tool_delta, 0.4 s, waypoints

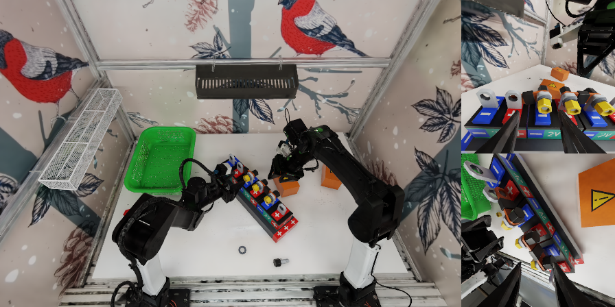R 162 695 463, -42 91 1, 91 42 0, 42. L 25 731 486, 79 8 60, 61 -7 -79, 54. Camera 887, 0 77 64, 100 0 0

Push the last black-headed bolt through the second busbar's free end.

R440527476480503438499 L503494501501491438501
